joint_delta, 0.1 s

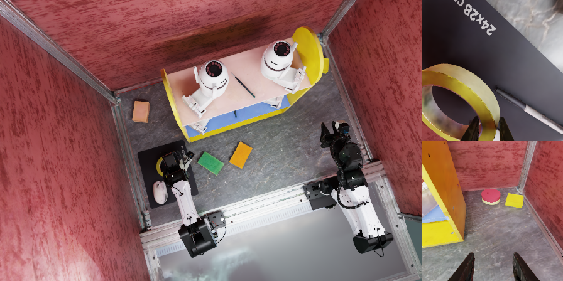R joints -2 32 25 -14 6 3, 269 -331 218, 93 -14 -35, -15 -99 1, 38. L joints 8 85 50 -43 -8 60, 275 363 66, 17 16 -97, -76 -60 -23, 17. Camera 186 209 1328, 14 -4 -99, -29 -96 0

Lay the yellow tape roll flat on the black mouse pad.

R500500500500500500501 L562564563547494512483
